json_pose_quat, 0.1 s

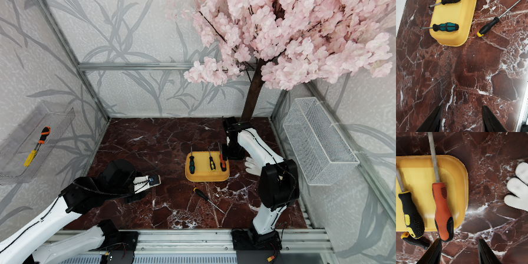R 326 -216 136, 7 2 -100, -2 -100 -3, 43. L 160 145 221, 44 -42 -79, -90 -25 -36, 47. Camera -125 -60 888, 64 0 -77, 0 -100 0
{"right": {"position": [0.326, -0.216, 0.136], "rotation": [0.012, -0.999, 0.012, -0.034], "gripper": 0.043}, "left": {"position": [0.160, 0.145, 0.221], "rotation": [0.020, 0.722, -0.613, 0.320], "gripper": 0.047}}

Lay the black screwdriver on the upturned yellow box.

{"right": {"position": [0.322, -0.260, 0.135], "rotation": [0.023, -0.992, 0.078, -0.093], "gripper": 0.047}, "left": {"position": [0.168, 0.105, 0.198], "rotation": [0.022, 0.674, -0.686, 0.273], "gripper": 0.049}}
